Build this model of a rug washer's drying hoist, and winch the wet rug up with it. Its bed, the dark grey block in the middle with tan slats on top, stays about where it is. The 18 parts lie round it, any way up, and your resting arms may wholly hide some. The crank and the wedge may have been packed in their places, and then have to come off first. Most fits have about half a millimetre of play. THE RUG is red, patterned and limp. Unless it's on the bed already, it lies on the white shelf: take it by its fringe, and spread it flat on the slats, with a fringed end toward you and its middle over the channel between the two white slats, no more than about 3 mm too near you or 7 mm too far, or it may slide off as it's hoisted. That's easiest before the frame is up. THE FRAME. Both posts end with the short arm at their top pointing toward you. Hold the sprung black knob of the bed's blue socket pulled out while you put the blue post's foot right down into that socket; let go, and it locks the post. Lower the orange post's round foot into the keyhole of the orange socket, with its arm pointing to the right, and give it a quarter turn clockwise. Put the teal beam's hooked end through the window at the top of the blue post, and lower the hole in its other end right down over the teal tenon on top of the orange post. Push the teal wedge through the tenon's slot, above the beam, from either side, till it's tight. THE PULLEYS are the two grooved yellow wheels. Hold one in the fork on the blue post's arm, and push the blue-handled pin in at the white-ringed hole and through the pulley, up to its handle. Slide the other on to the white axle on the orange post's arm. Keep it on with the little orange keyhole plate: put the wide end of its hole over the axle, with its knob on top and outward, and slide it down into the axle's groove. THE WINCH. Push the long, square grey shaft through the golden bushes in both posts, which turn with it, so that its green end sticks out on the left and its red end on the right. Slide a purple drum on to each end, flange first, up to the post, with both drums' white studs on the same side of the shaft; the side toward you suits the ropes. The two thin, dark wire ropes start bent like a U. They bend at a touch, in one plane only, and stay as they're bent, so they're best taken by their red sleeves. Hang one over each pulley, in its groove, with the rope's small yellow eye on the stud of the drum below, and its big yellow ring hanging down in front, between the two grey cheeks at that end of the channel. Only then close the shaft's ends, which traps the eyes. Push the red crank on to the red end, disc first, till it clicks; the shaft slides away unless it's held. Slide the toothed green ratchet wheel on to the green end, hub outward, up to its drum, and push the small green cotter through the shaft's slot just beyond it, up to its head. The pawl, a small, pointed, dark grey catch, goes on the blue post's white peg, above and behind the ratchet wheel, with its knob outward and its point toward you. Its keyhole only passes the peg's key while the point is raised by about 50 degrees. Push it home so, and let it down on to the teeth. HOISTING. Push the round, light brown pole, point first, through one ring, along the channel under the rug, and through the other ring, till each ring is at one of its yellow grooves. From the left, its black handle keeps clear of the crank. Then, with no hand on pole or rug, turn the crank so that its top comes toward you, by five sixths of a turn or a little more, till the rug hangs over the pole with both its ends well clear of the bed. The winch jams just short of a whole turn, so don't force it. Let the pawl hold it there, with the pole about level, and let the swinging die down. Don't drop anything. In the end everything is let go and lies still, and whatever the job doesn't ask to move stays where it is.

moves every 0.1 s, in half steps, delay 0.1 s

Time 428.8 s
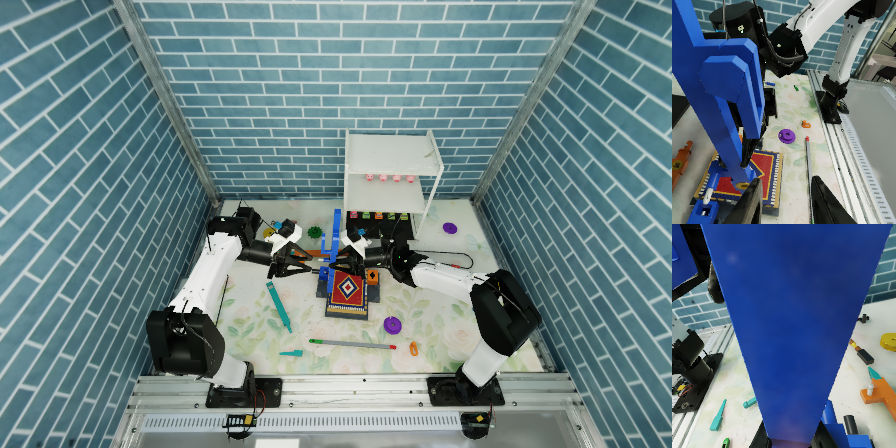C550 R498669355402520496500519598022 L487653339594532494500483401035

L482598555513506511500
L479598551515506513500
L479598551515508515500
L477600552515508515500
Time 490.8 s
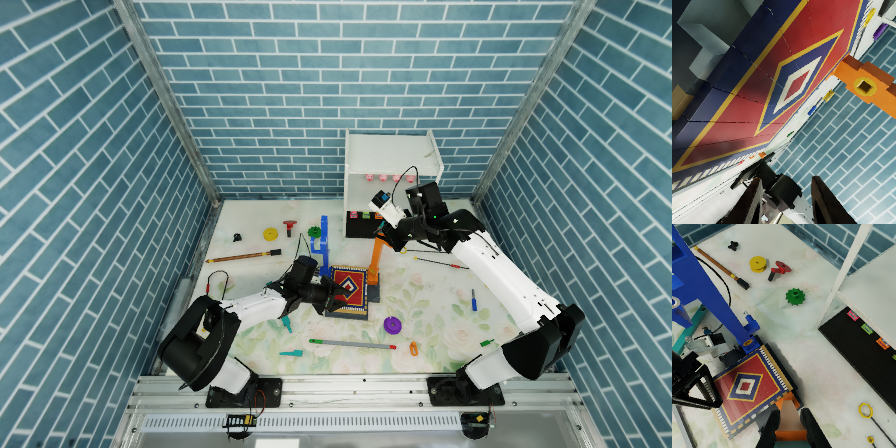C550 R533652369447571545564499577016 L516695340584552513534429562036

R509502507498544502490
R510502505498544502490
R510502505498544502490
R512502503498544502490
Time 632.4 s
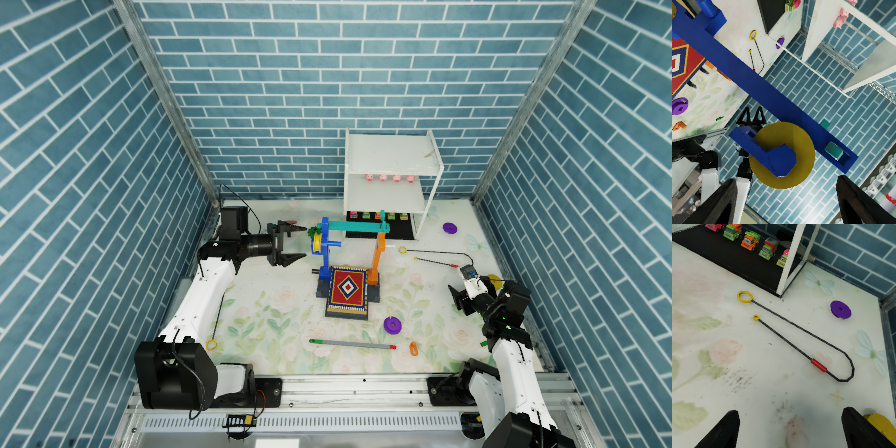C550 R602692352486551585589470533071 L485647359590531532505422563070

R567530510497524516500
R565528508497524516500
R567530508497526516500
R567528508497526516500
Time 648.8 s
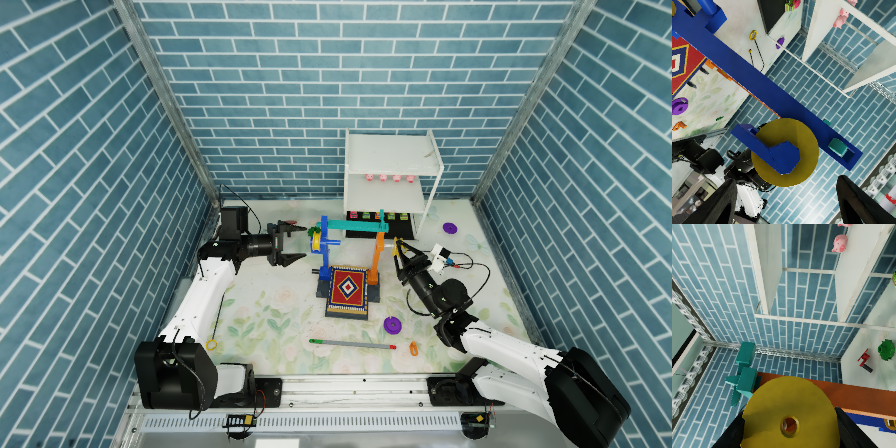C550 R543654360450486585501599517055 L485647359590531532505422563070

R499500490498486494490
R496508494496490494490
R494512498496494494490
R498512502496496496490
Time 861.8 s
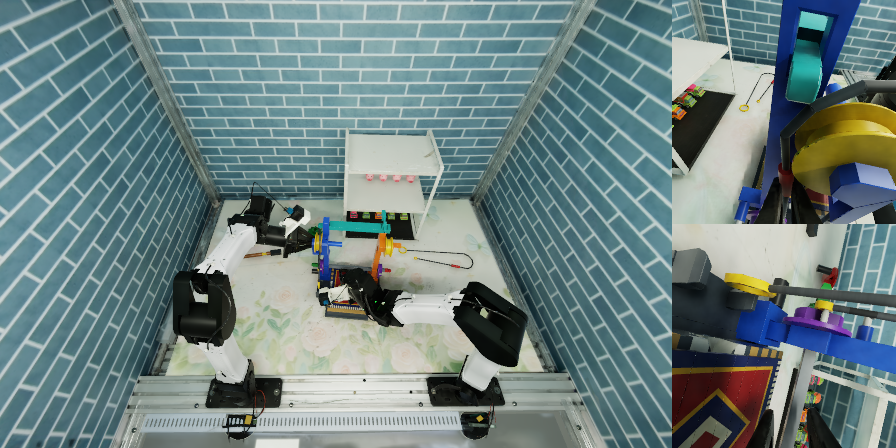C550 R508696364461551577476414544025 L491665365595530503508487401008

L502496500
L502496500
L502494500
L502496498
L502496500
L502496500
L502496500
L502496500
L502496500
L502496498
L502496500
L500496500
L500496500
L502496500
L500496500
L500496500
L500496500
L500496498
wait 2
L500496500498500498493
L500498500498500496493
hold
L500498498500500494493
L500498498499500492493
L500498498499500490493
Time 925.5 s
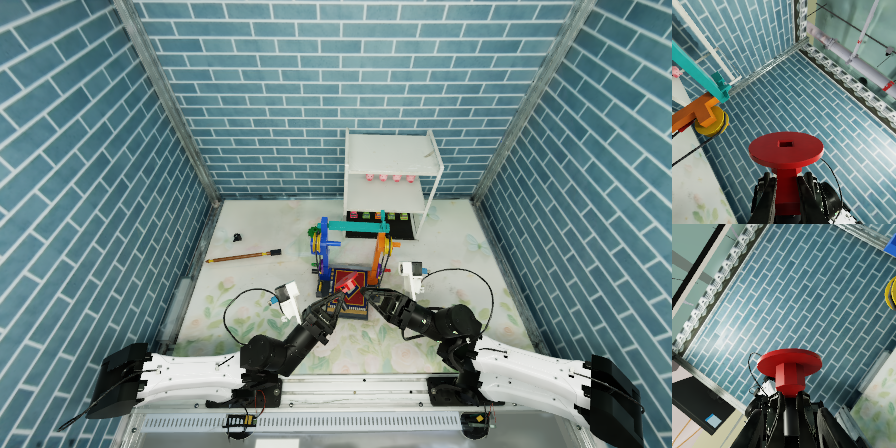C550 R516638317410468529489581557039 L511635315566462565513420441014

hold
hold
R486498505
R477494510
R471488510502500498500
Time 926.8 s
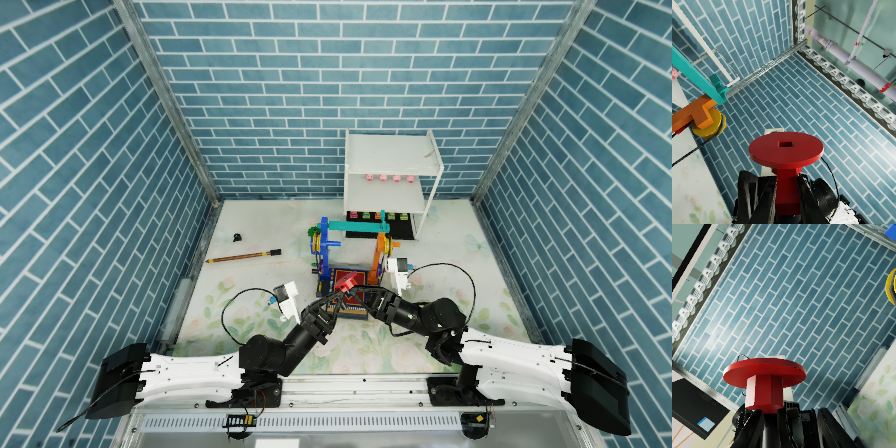C550 R509639319408472528492583555039 L510634315565461565511420441014

R494470504506502506500 L506510500
R496470504506502506500 L506510500
R496470504506502506500 L504508498
R496472502506502506500 L504508498
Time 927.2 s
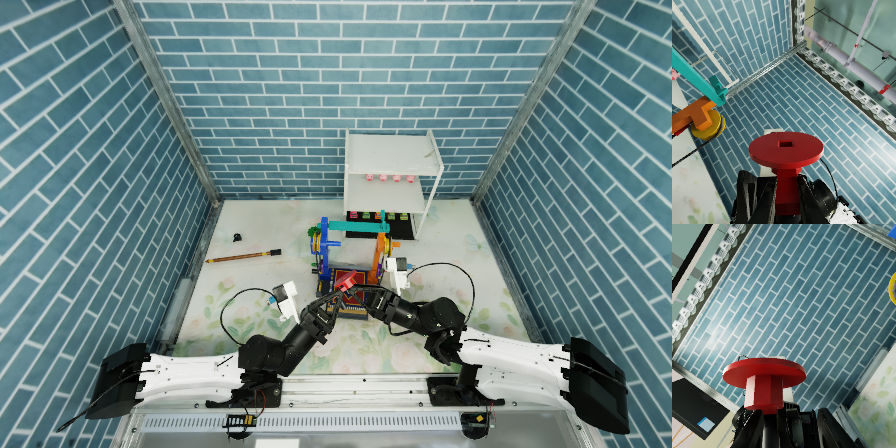C550 R509639319409471528491582556039 L510633315565461565511420441014

R496474502504502504500 L504510498
R500478502 L506512498498502506490
R502482504 L508516499499502508490
R504486504 L510518499499502510490
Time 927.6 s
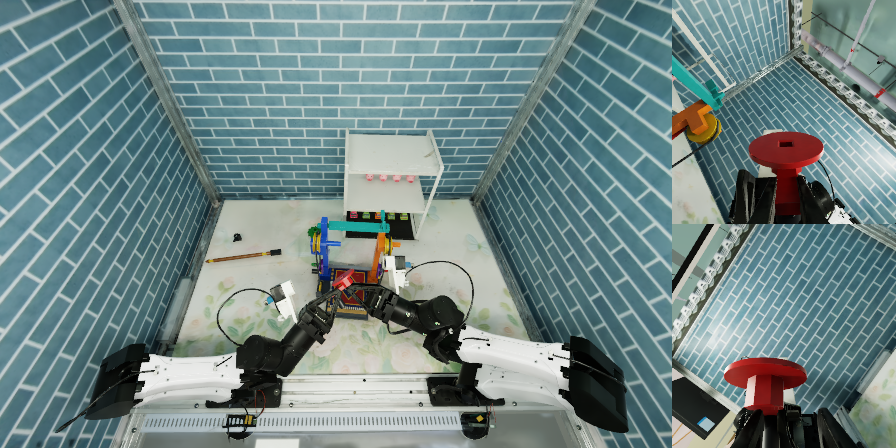C550 R508637319408471528491582557039 L509632315564459565509420440014

R504488502 L510516499499502508490
R504490500 L510516499499502508490
R504490500 L510516499499502508490
R504490502 L510516499499500508490
R504490502502502504462 L510516499499500508490
R504490502502502504462 L510516499499500508490
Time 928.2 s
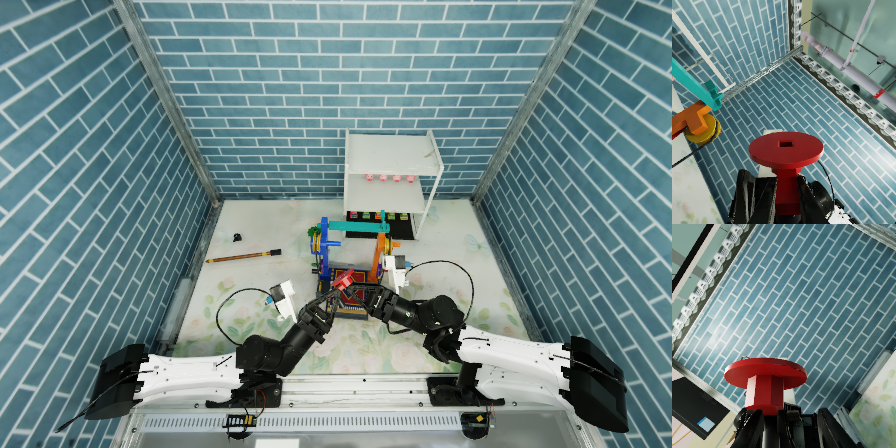C550 R508636319409470527490581557027 L508632315563459566510420441014

R502498506500502502484 L510510495500504506490
R502500504 L510512495502504506490
R502500504 L510512495502504506490
R502498504 L510512495502504506490
R502500504 L510512495500504506490
R502500504 L510512495500504506490
R502500504 L510512495502504506490
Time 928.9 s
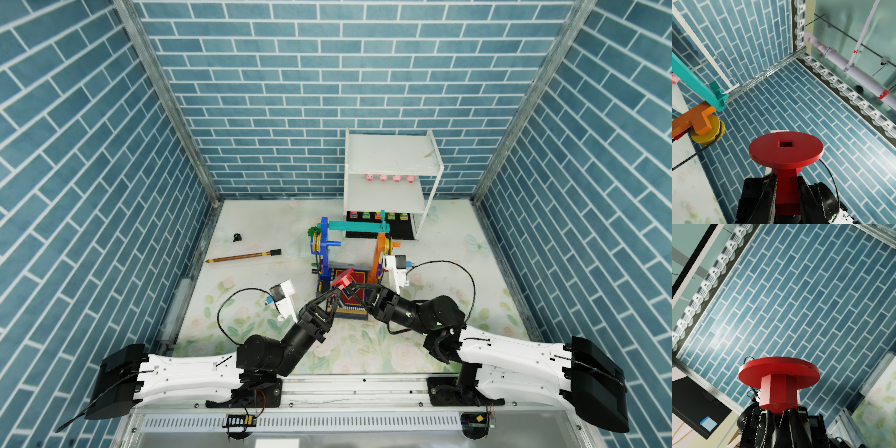C550 R508636319409469527490581558000 L508632315563460567510420442014

R502500504 L510512495502504506490
L510512493500504506490
L510512493500504506490
L510512493502504506490
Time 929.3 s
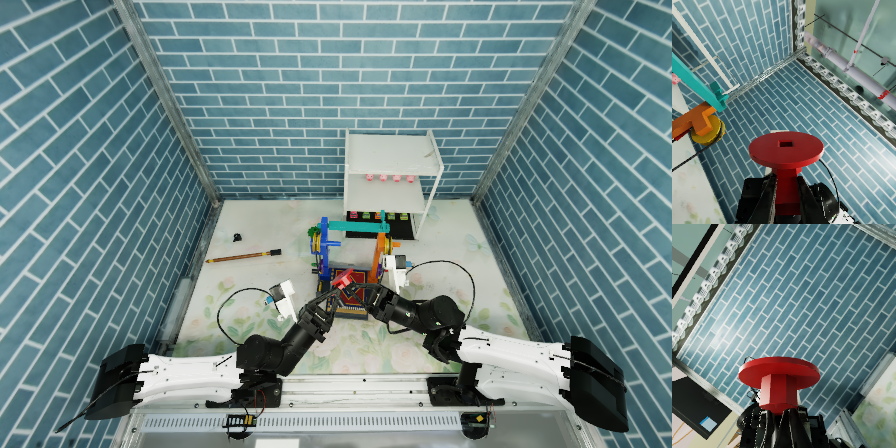C550 R508636319409469527490581558000 L508632315563460567511420442014

L510512493502504506490
L510512493502504506490
L512512493502504506490
R506502500 L510512493500504506490
R510506495 L510512493500504506490
R512508493 L510512493500504506490
R515512489 L512512493502504506490
R519514487 L510512493502504506490
R517516485 L508508493502504504490
R511516487498500498536 L506506494
R505520490498500496536 L504504494
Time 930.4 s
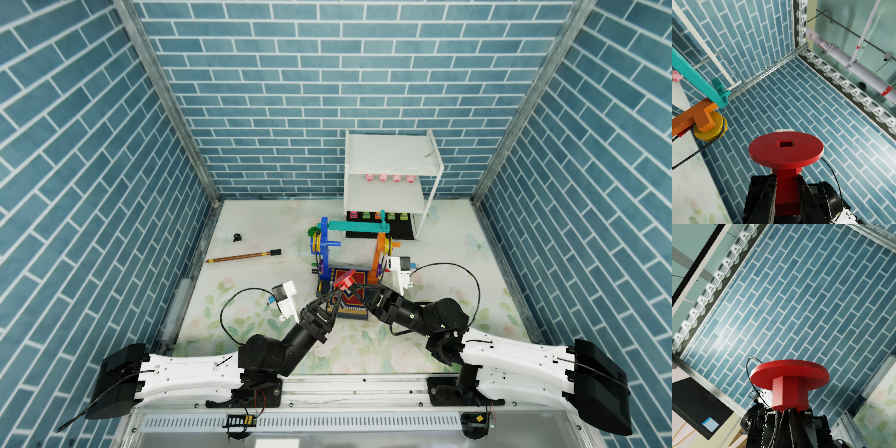C550 R510635318410467527488580559007 L509633315564462566512420442014

R502526494498500494523 L502500494
R496538502493502490500 L501496492
R496538502493502490500 L501496492
R496538504493502490500 L501496492
R496538504493502490500 L501496492
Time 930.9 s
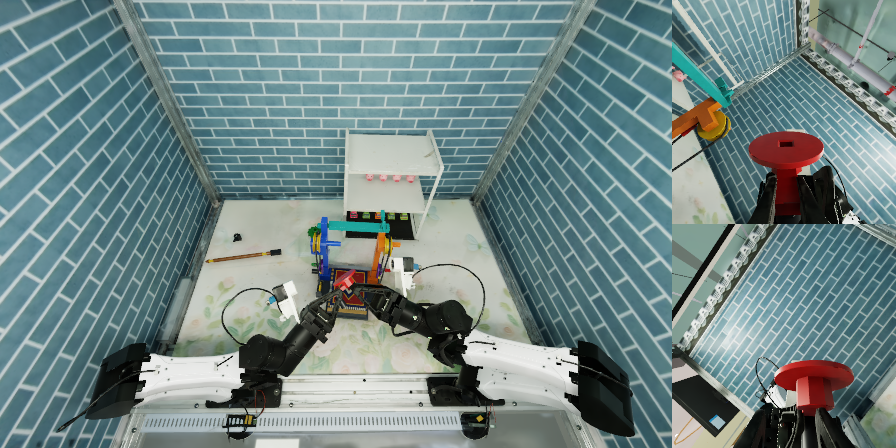C550 R511633317410464526486579560036 L509634316564463567513420442014

R496536502495502490500 L501494492504504498490
R494530502495502490500 L501492492504504498490
R494524502495502492500 L499488492504504496490
R494520500497500492500 L499486492502504494490
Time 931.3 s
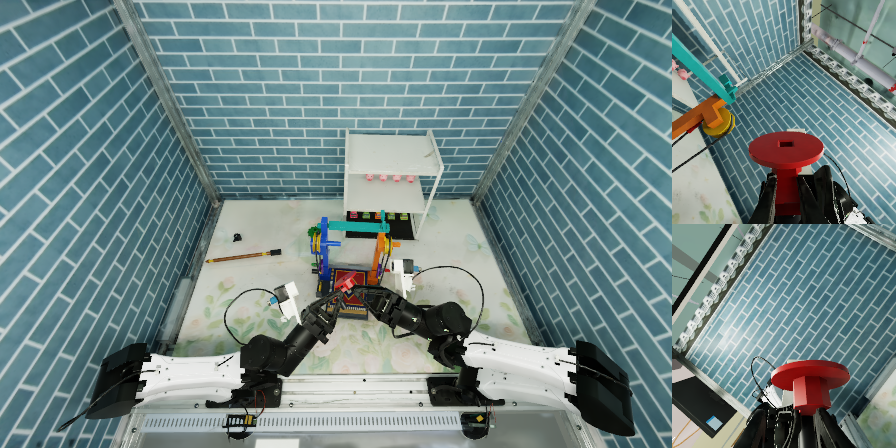C550 R511635317410465528487580559036 L510636316565464567516420442014

R494518500497500492500 L499486492502504494490
R494516500497498492500 L498486494502504494490
R496510498 L498488496502504494490
R498506498 L496488498502502494490
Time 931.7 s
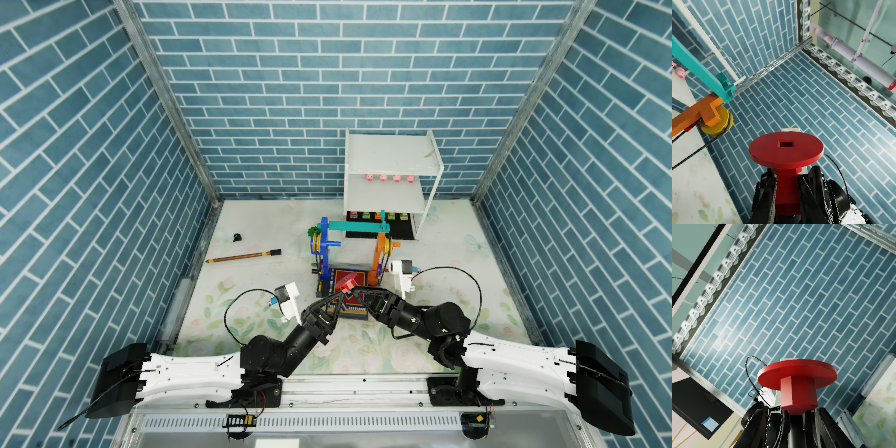C550 R511637318410468529490581558036 L511636314568464564514421441014

R497500492 L483486513497492490490
R497498492502494500500 L477486520495488490490
R499496490502494500500 L479486519495488490490
R499496492 L481486517495488490490
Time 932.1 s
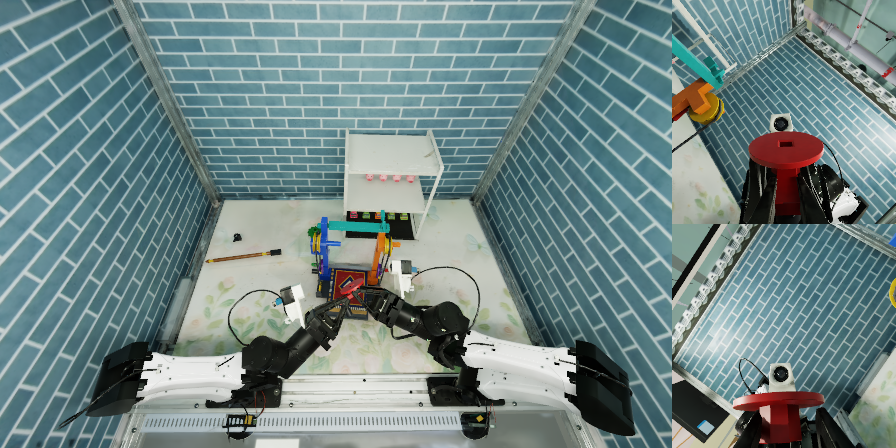C550 R510638318410469531492582557036 L513637312571465561513422439014

R499496492 L481486515497490490490
R500496494 L485486511497492492490
R500496496 L488488507500494494490
R500496498 L494490502
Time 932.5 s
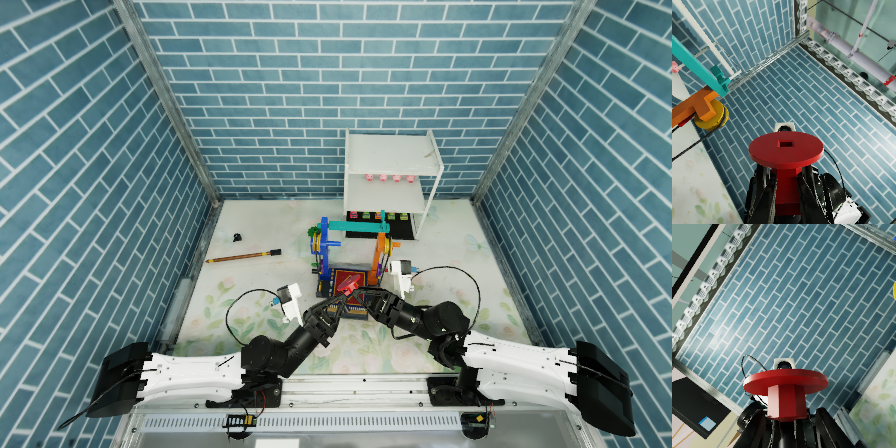C550 R510638317409469529491581557036 L511636314568464564513421441014

R500496498 L496492500
L500494500
L502496498
L502496498
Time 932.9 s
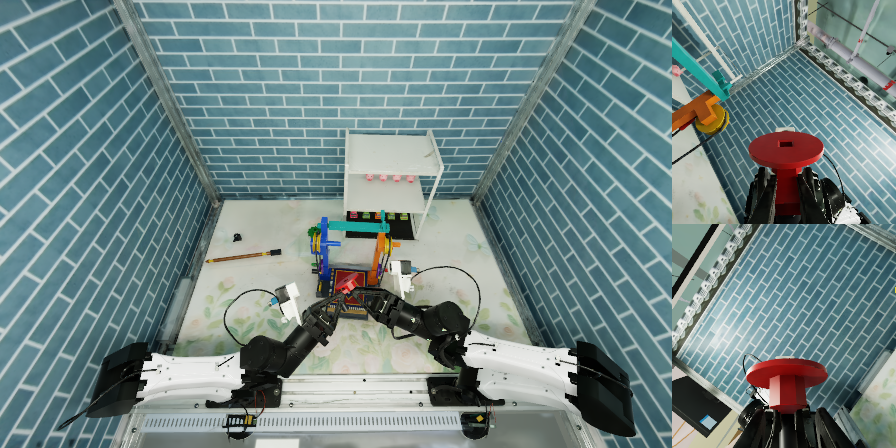C550 R510638317409469528490581557036 L511635314566463565513420441014

L502496498
hold
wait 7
R494492506
R491488511502500500500
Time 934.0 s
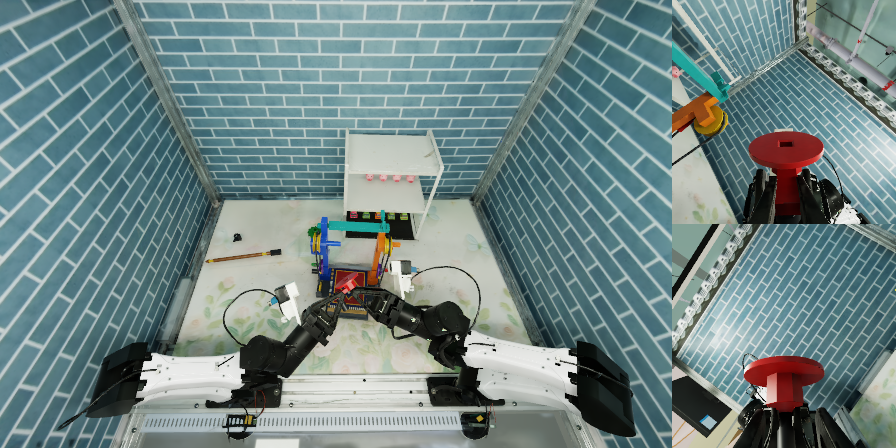C550 R510638317409469528490581558036 L511635314566462565513420441014

R485486513
R483492517502502496500
R487502513
R493506509
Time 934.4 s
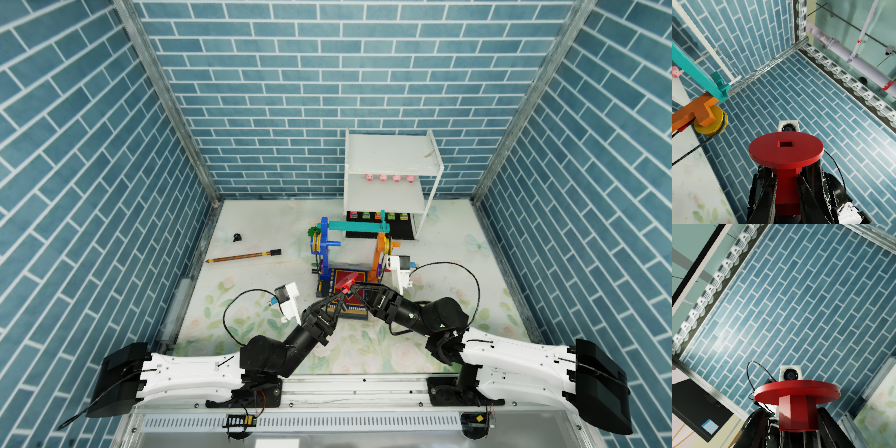C550 R509634319410467528489580558036 L511635314566462565513420441014

R494512506
R494512504
R494510504
R494510504
R496508504
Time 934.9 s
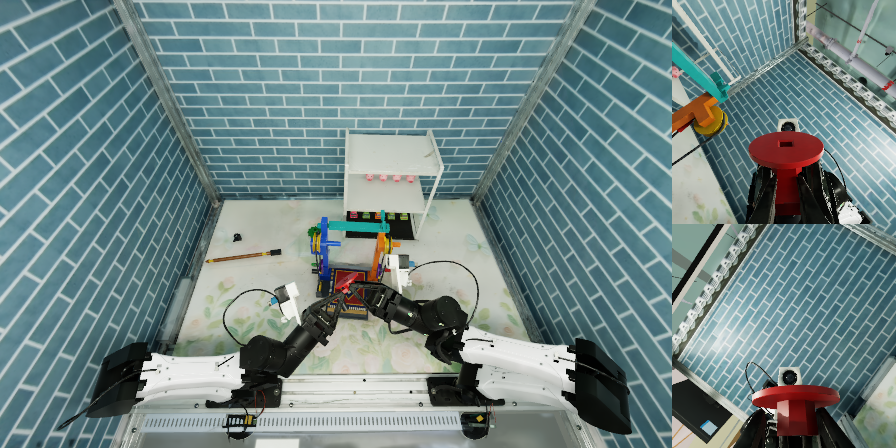C550 R508634319410468529490581558036 L511635314566462565513420441014

R498506502
hold
hold
hold
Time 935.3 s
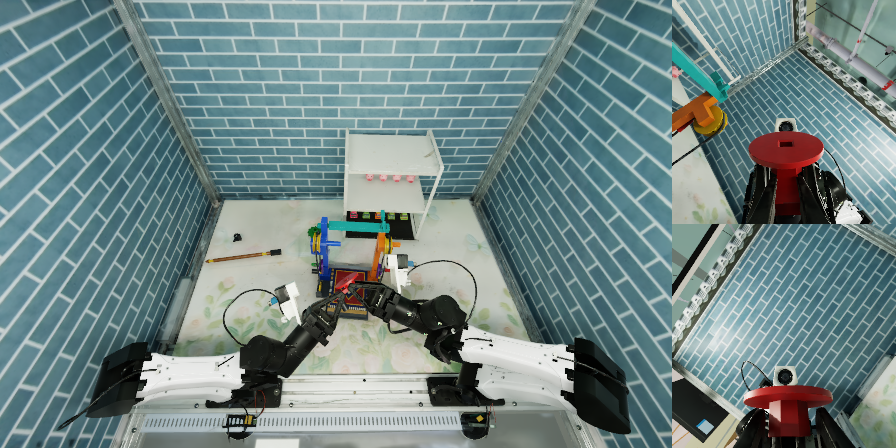C550 R508635320409469529491581559036 L511635314566462565513420441014

R500500500500500500464
R500500500500500500464
R500500500500500500478
R500500500500500500478
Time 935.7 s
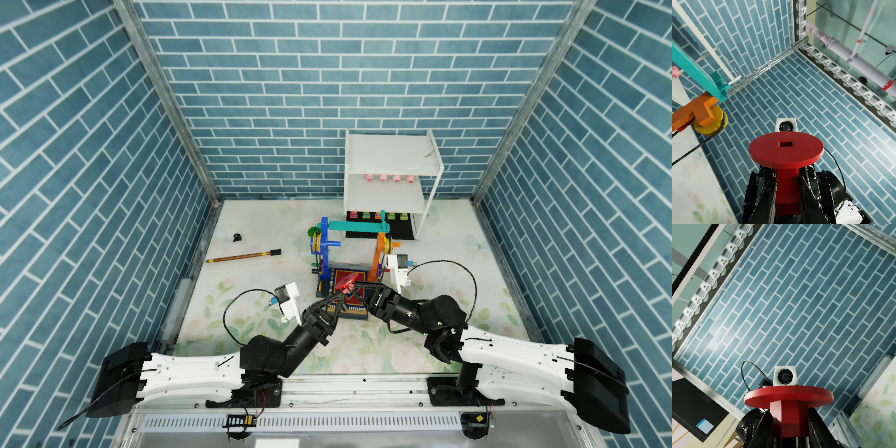C550 R508635319409469529491580559023 L511635314566462565513420441014

R500500500500500500478
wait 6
L500502500500500500515
L500502500500500500515
L500502500500500500513
hold
hold
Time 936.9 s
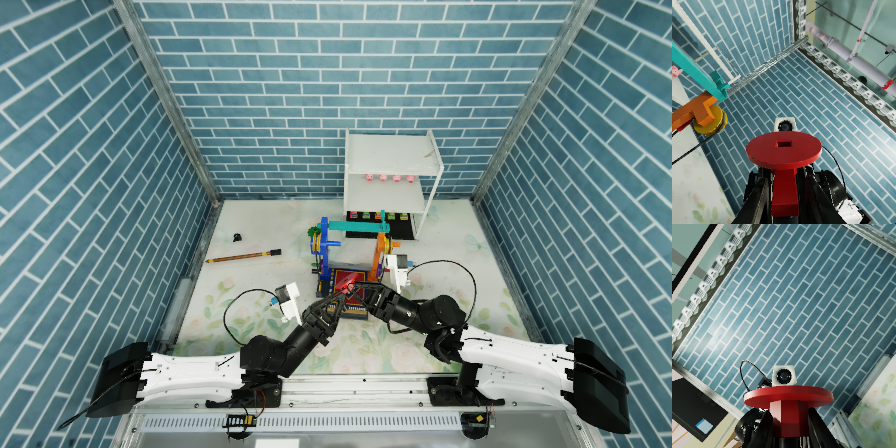C550 R508635320409470529492581559023 L511635314566462565513421441027

hold
L483512485
L466522468
L456532465496498498500
L451534479490492495500
L460532507481486487500
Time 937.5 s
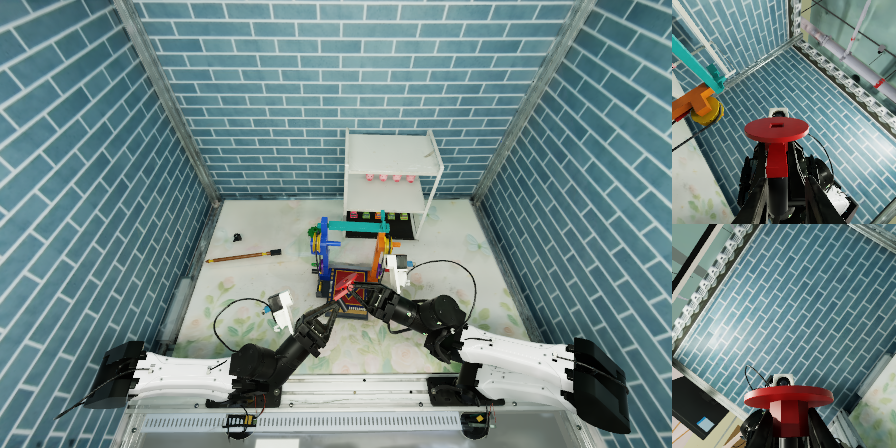C550 R508635319409470528491580559023 L506636308568460562508420440027

L466532524475484480500
L469536542464486478500
L469536548458490475500
R519520513507500489490 L469540552452494479500
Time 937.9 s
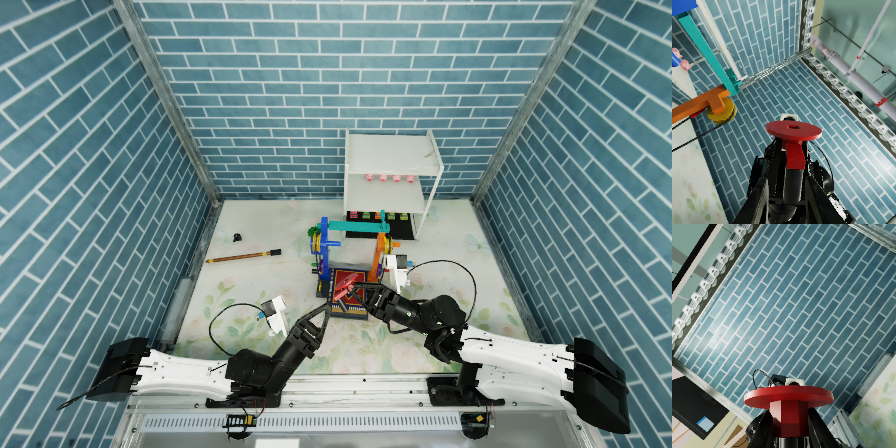C550 R508635319409470528491580559023 L503639310562462569504414449027

R536542526514502477490 L477550552449498485500
R535546520514500475490 L491548539458500495500
R533568508516494467490 L497550538458504499500
R530588506515490459490 L501558540454508503500
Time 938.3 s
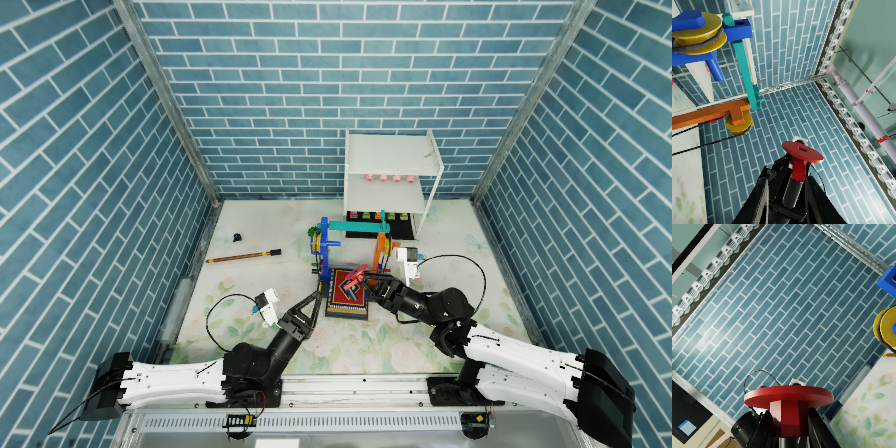C550 R514636325409472531499576565023 L497641318556470578495406467027

R524586506511490461490 L498548532462508503500
R528588506511490459490 L502550530458512501500
R530592504513488457490 L502560532454514503500
R528580502512490463490 L500548528460512501500
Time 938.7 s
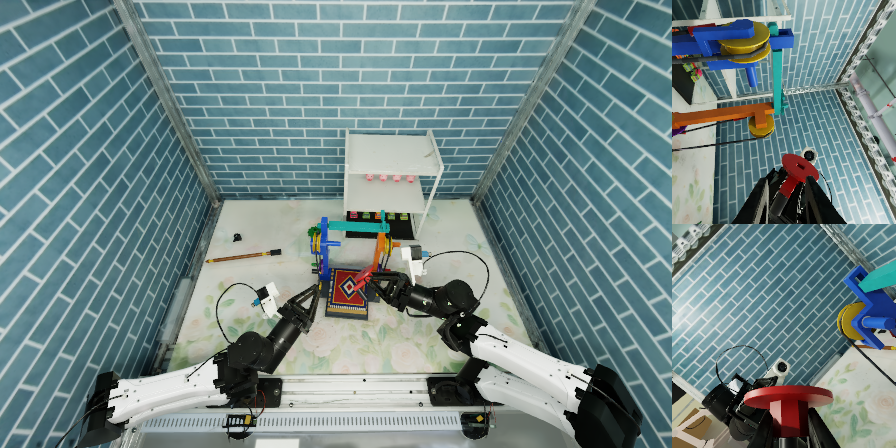C550 R520644330406485530512569571023 L495646325556484581495401484027

R532586502511488461490 L498548526456514499500
R534592502513488459490 L500550526452516499500
R530580502510490465490 L497540522460512499500
R532580502512488463490 L501544522458514499500
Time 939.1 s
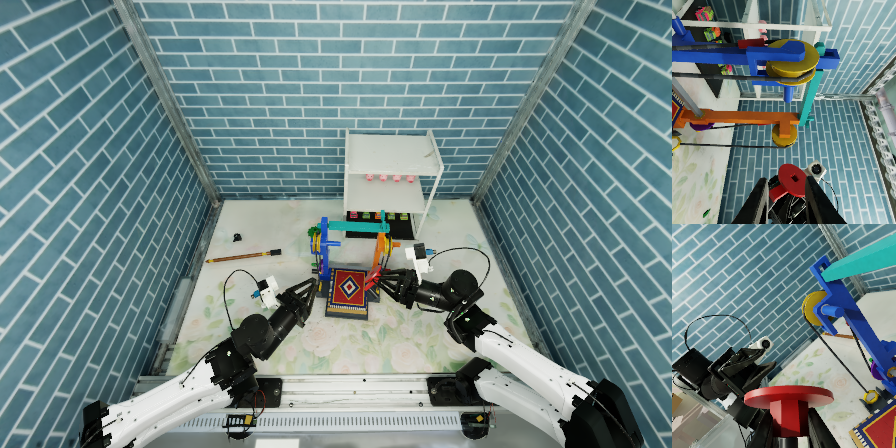C550 R527653335405500530524560576023 L493652332557500582496400503027

R536582502513488461490 L503550522454516497500
R532568504512490467490 L499538522460512497500
R532566506514490467490 L499536522460514495500
R535566508518488465490 L501534522457516493500
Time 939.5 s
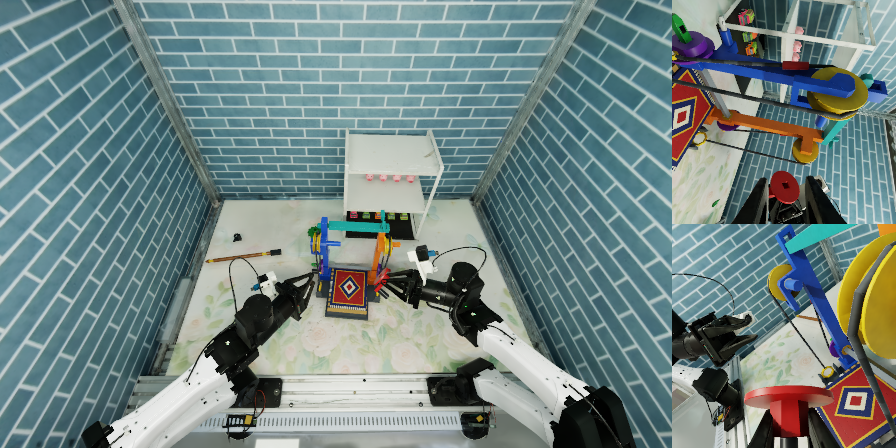C550 R534664338406514531534549580023 L491659338560517578497403523027

R530556506514490471490 L499526520464512494500
R532560506514488469490 L499526520462512495500
R536566506516488465490 L499528520459514493500
R532554504512490471490 L495520518467510492500
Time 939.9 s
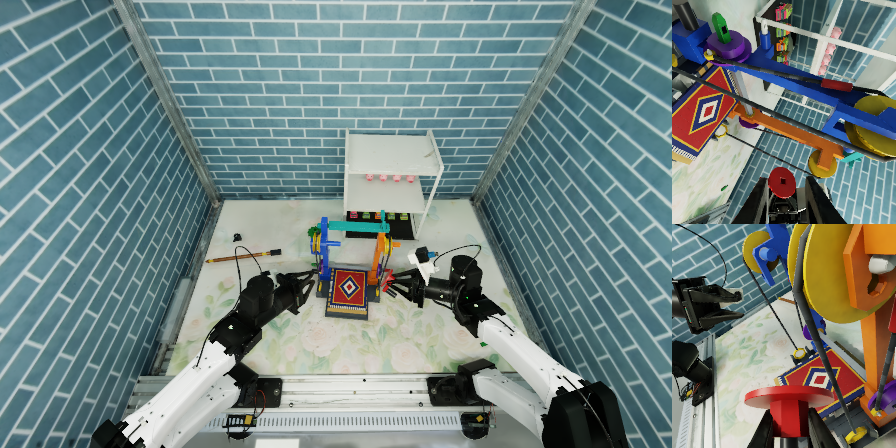C550 R541672343409527532540536584023 L490665344563532570499410543027

R534560504514490469490 L495524522463510492500
R536564506516490467490 L497532522460510495500
R532554506512490471490 L497518520468508494500
R535560510514492469490 L494522524464508496500
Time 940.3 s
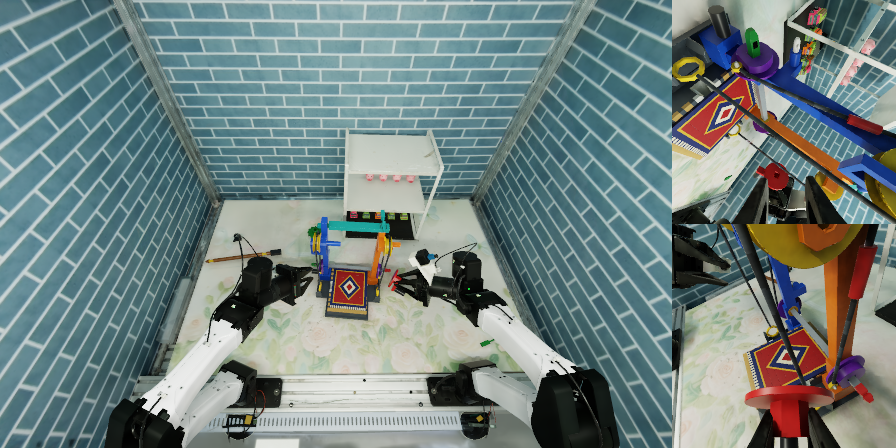C550 R548680347414539534544521587023 L488670350566544561499420560027

R539562515518490467490 L492528525460510497500
R531552510512492473490 L491524521468508498500
R527552516512490475490 L489530519464510498500
R525552520516486475490 L489536519460510499500
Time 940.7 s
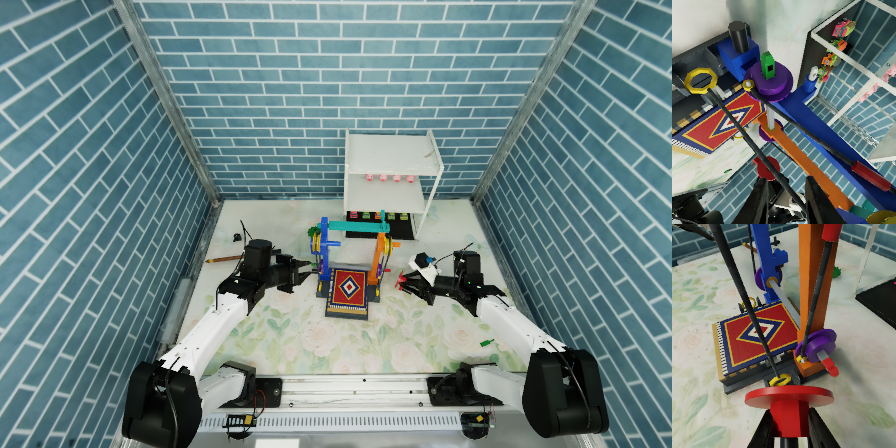C550 R554688351420548536544507590023 L487675356568553550499432573027

R524554532518480477490 L484540535452510499500
R519554537521476479490 L484548535448512499500
R500538534519468489490 L486546525448512499500
R490526529518466495490 L487540513452510499500
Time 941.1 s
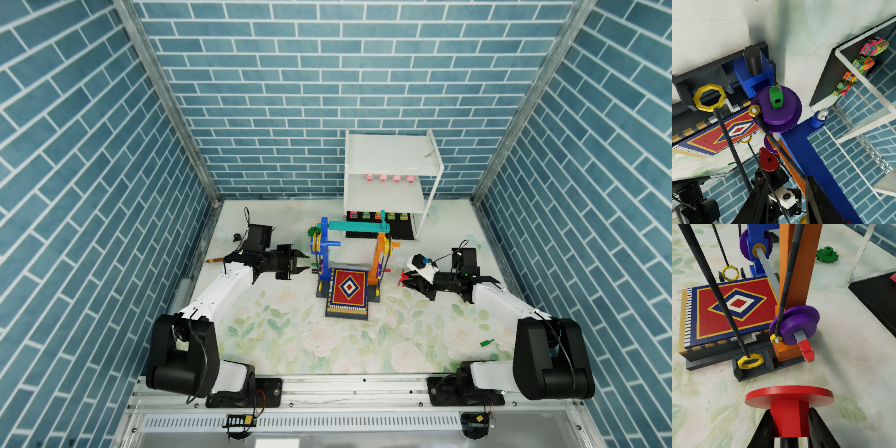C550 R558696358424555534537493593023 L485680365570562535502450586027

R484516523514466501490 L488534501458510499500
R484506503506474506490 L491524489468506498500
R484504495501476510490 L491522489472506500500
R483504489497478510490 L493520488474504500500
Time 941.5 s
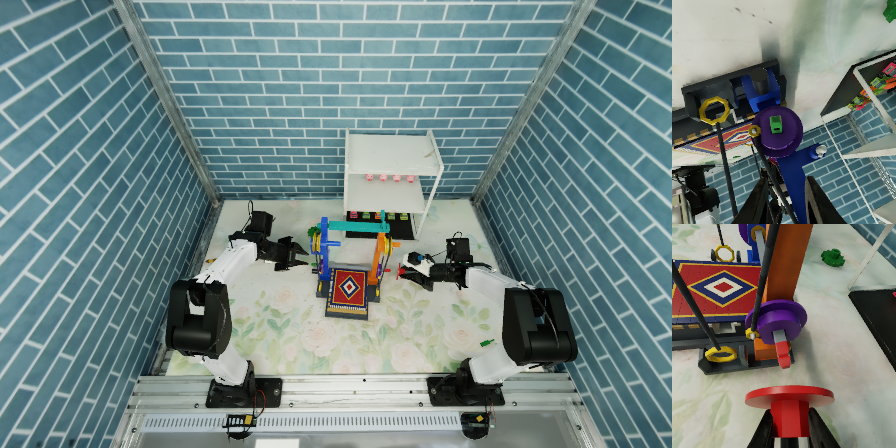C550 R557699365422555530524481595023 L483685370571567522506464593027

R482506493495478510490 L492520497474504500500
R481506489493480511490 L492522497474502500500
R481506487491480513490 L492520495474502500500
R481506485491482513490 L491518493474502500500
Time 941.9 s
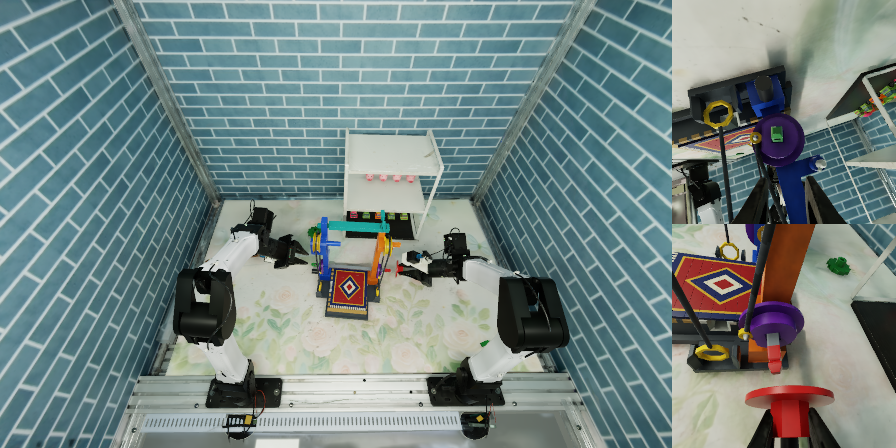C550 R556700368420554526516477596023 L483687372572568515507471596027

R481506485489482513490 L491518493476502500500
R483504479489486511490 L493514488480502499500
R484502477487490511490 L495512482482500499500
R486500473485492511490 L495508482486500499500
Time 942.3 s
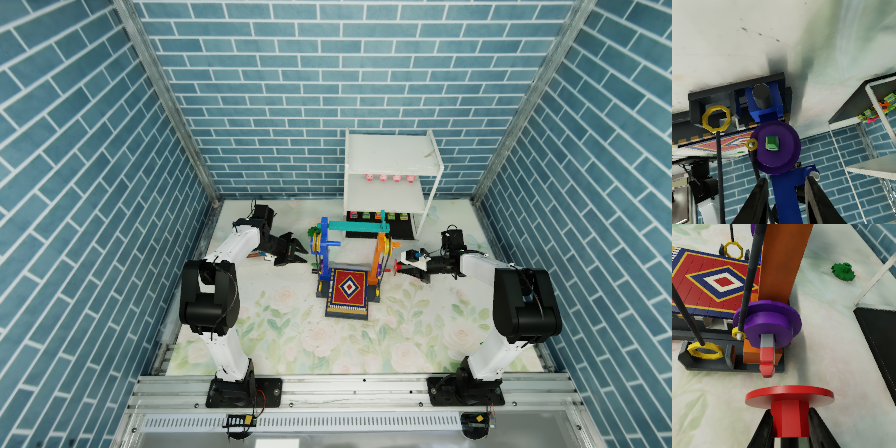C550 R555700370418553522510475596023 L482689373572569511509476597027

R486500473485494511490 L495506484486500499500
R486500473485494511490 L495506486488498501500
R486502473485494511490 L497508486488498501500
R490502477487496509490 L497508488490498501500
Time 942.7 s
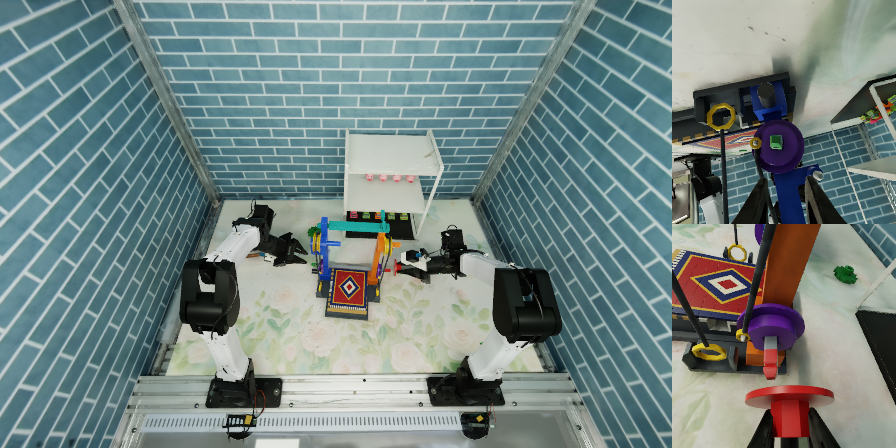C550 R555700369417552521509476597023 L482689373572569509509478597027

R493504482488498507490 L497508490492498501500
R497502490494498504490 L498506494494498500500
R498502494 L498504498
R500504496
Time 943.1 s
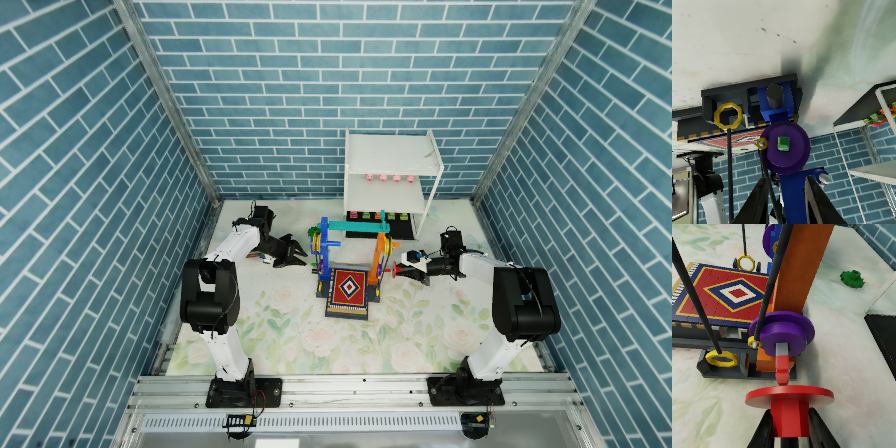C550 R554700367415550517509481598023 L482689372572569507509481598027

hold
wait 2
L512512501
L520522503502500500500
L528528502
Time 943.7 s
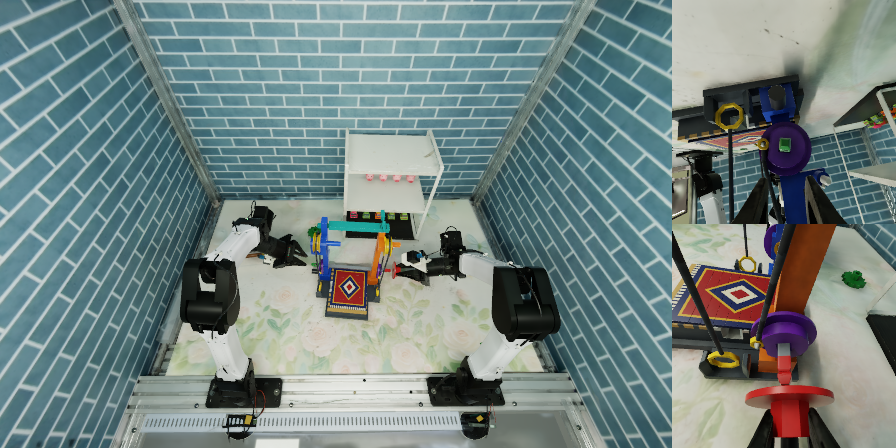C550 R553700367415549517508481598023 L481690372572569507508482598027

L528530502
L526526502504500500500
L520522505
L518520505
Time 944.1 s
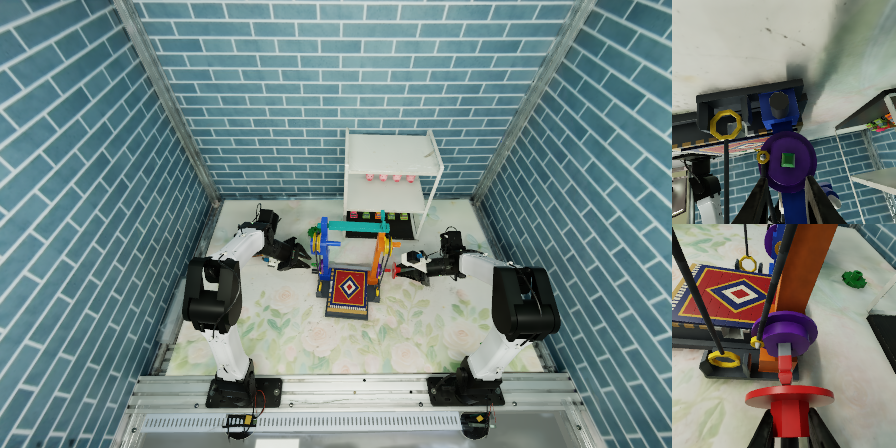C550 R553700367415549517508481598023 L485694371572569507508483598027

L518516507506502502500
L520518505
L518520503
L512518499
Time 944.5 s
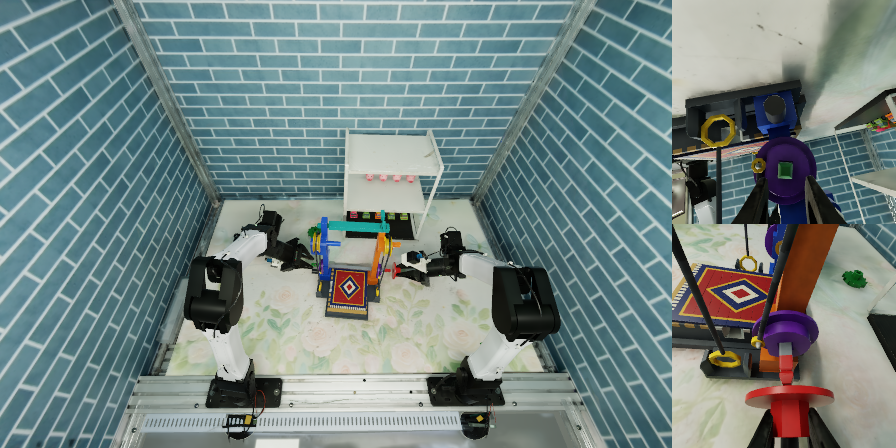C550 R553700367415549517508481598023 L487695372573568507508481598027

L508514499
L504510500
L504510500
L504510500
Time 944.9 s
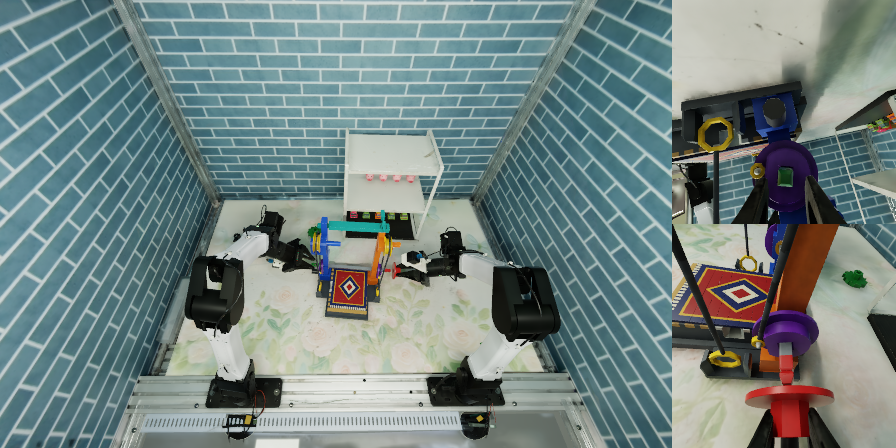C550 R553700367415549517508481598023 L488696372573568508508481598027

L504510498
L504508498
L502506500
hold
